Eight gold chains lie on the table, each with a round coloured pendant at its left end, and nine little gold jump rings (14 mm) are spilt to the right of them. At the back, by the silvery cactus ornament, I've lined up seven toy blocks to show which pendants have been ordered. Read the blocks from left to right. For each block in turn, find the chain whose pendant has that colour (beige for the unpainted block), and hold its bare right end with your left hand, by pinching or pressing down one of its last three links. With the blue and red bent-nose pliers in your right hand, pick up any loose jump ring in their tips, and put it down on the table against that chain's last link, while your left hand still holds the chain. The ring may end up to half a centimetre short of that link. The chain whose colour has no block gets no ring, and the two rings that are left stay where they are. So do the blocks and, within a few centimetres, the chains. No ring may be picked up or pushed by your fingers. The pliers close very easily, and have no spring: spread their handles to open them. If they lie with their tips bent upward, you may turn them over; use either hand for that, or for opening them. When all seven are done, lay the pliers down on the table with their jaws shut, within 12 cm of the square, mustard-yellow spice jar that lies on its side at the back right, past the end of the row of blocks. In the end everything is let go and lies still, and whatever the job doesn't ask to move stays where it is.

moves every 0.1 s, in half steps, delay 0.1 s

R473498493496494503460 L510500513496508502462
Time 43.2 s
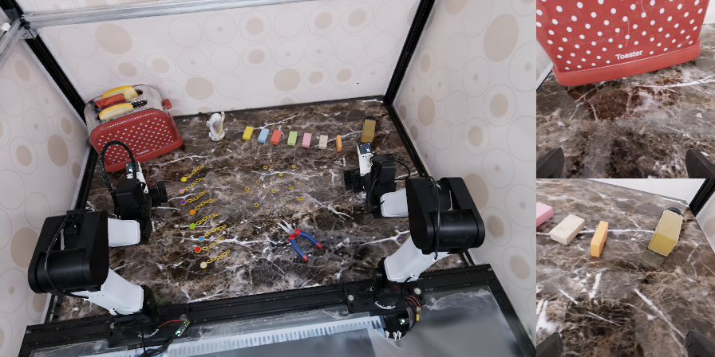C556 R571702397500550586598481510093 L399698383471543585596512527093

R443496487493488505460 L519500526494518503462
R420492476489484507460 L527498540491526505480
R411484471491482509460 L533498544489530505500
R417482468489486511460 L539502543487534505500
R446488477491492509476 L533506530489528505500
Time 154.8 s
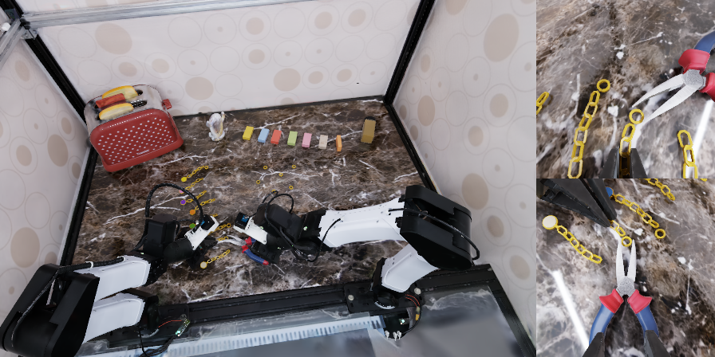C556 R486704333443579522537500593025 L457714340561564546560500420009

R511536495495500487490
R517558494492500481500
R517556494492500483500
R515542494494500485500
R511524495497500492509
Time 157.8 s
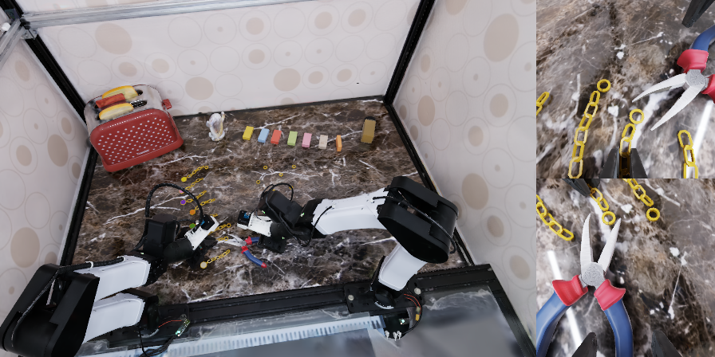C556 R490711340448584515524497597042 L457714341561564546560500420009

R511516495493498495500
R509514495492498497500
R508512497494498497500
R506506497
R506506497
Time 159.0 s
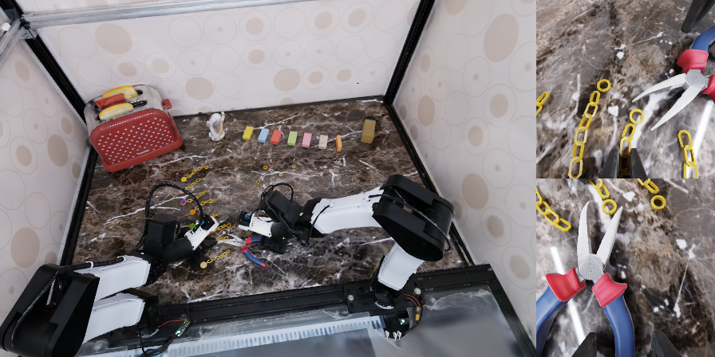C556 R491713340450585513523499597042 L457714341561564546560500420009

R502502498
hold
hold
R502502498500500500484
R502504498498500498484
R502504498498500498477
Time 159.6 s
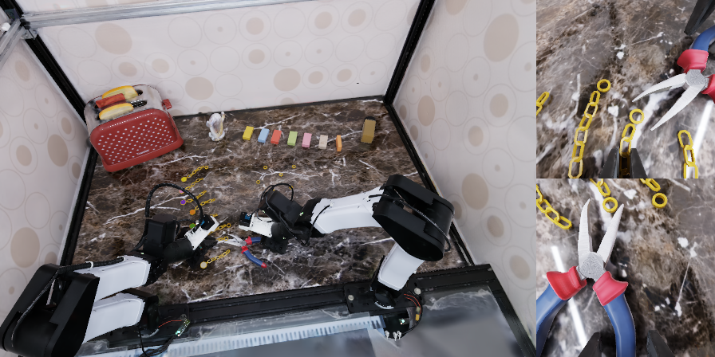C556 R491713340450586512523500597031 L457714341561564546560500420009

R502504498500500498486
R500500500500500500493
hold
hold
hold
R500498502500500500487
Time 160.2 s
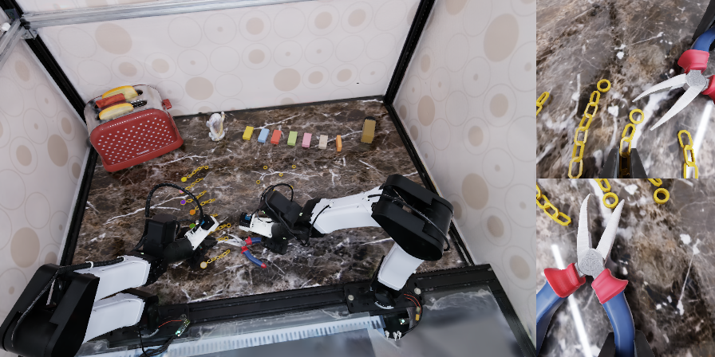C556 R492714339451586512523500597014 L457714341561564546560500420009

R498498502502500502487
R496484503503500504488
R493470505505500509490
R489460507507500513490
R487448508508500515490
R485450508510500515490
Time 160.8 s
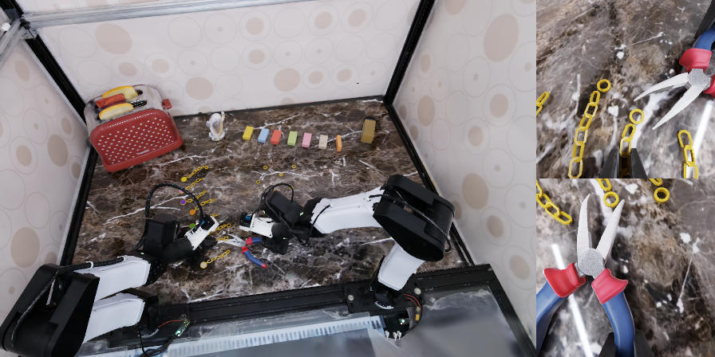C556 R492713339451586512523500597013 L457714341561564546560500420009

R487458508508500513490
R487470508507500511490
R489474507505500511490
R489474507507500511490
R489474507507500511490
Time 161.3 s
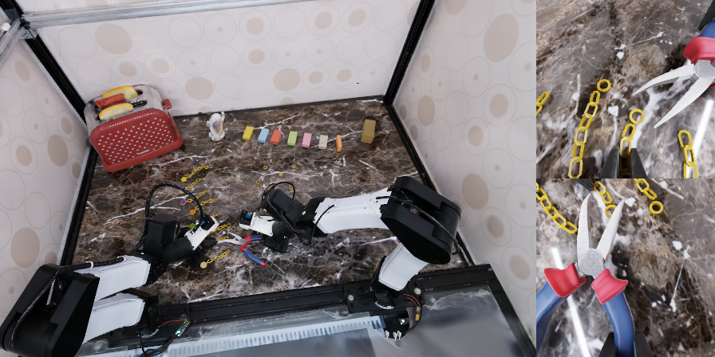C556 R491711339449585513523499597013 L457714341561564546560500420009

R489476507505500511490
R487480507505500509490
R489488507503500506490
R493494505
R496496503
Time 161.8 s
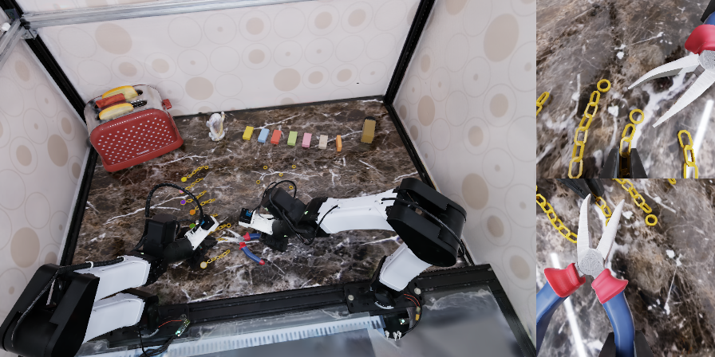C556 R490708340446583515523498597013 L457714341561564546560500420009

R498498502
hold
hold
hold
R514494520500508500490 L502498500500500500514
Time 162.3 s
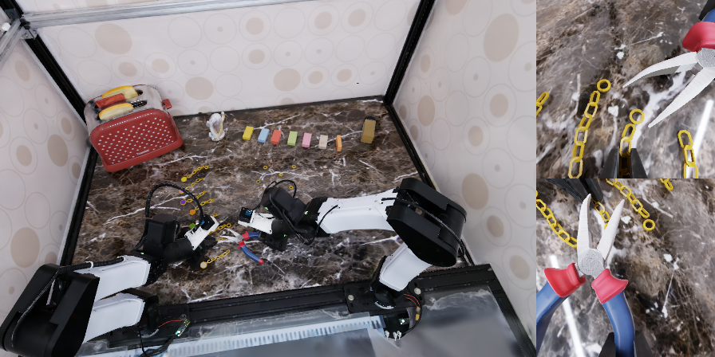C556 R490707340445582515523497597013 L457714341561564546560500420009

R527486542502516502490 L502498502502500500514
R545482562502522502490 L501488506506500499510
R555482565502524500490 L501476510510500497500
R557488559500524498490 L503468512515500496500
R564500550497524494490 L506456515519500494500
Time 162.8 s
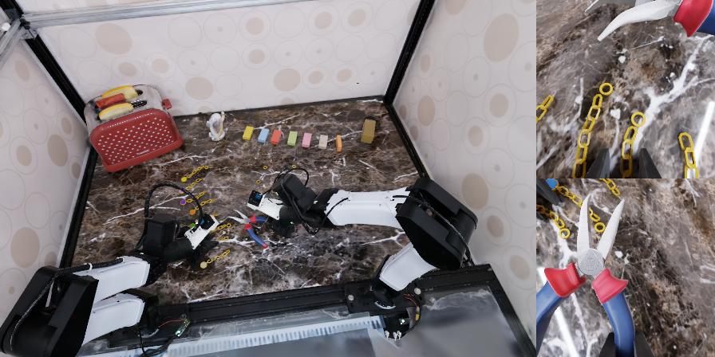C556 R496703352444579525536496593013 L457712341562562548560502420023

R569508547495524493490 L506454515521500494500
R573514545493524491490 L504450515523500495500
R576522539491524489490 L503454512521500494516
R576526535489524489490 L503456510519500494516
R575530531489524489490 L503462508517500496509
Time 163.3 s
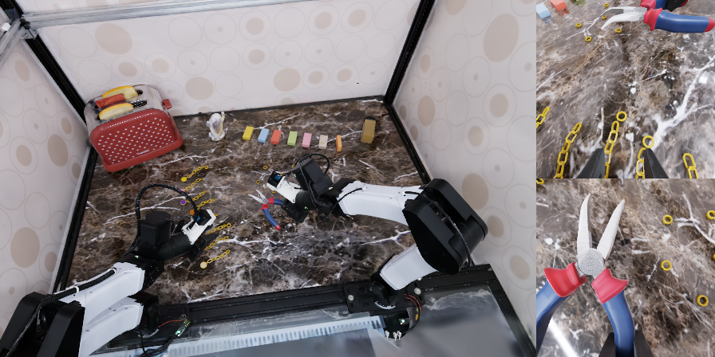C556 R509703364452580535553495585013 L458702345564552557560512421034

R576534525487522488490 L497474524510506503517
R574538519485522488490 L491484541503510510517
R552548502481514488490 L482494564496518514509
R532558486480506485490 L480506568492524515500
R515562476478500485490 L481512554490528513500
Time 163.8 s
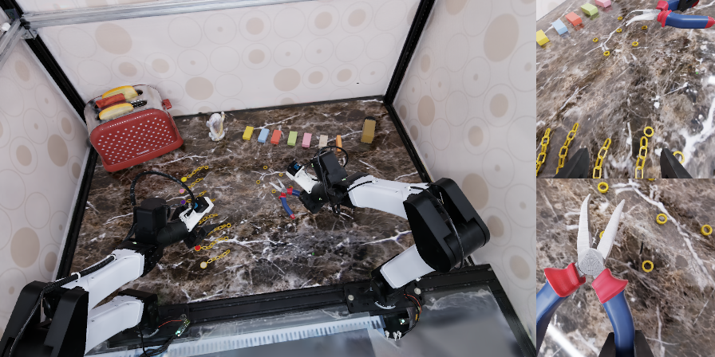C556 R522706372460583539566496575013 L455698354563552558559517421055

R511552475481498488490 L485512539493528507500
R509536479485498490490 L489516525494526503500
R506526483489498493490 L488522513492522501500
R506524483489498493490 L493520507492520499500
R506524483489498493490 L498510502494516497500
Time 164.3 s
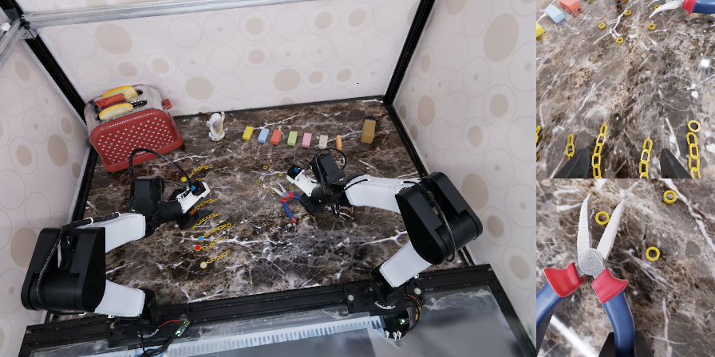C556 R523710371463586535566498575013 L450702365564559549550517415055

R506524483489500493490 L503512494493514495500
R506520485491500495490 L506514487491510495500
R503512490494500497490 L506520483489508495500
R499506494 L506520483489506495500
R498504498 L506520485489504495500
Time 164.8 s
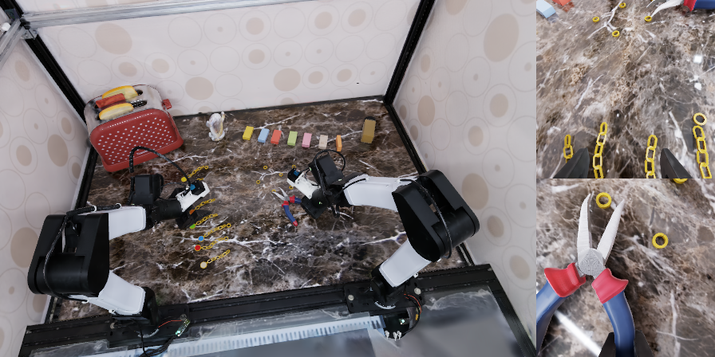C556 R524712369465588532566499576013 L450704366566560545546515412055

L506518485489504495500
L504512486491504495500
L506508487493504495500
L505504489493504495500
L505504489493504495500
